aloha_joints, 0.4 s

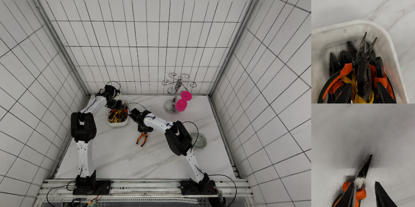R joints 45 130 105 -58 14 45, 356 4 50, 27 -7 -96, 0 -100 7, 33. L joints -6 130 111 -47 9 1, 534 228 85, 38 -20 -90, -19 -97 14, 38. Camera -116 -55 899, 65 0 -76, 0 -100 0
[-0.099, 2.272, 1.940, -0.823, 0.165, 0.024, 0.40, 0.792, 2.260, 1.839, -1.019, 0.245, 0.781, 0.36]

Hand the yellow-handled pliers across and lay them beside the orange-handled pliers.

[-0.097, 2.294, 1.959, -0.796, 0.181, 0.040, 0.39, 0.795, 2.195, 1.859, -0.949, 0.237, 0.787, 0.36]
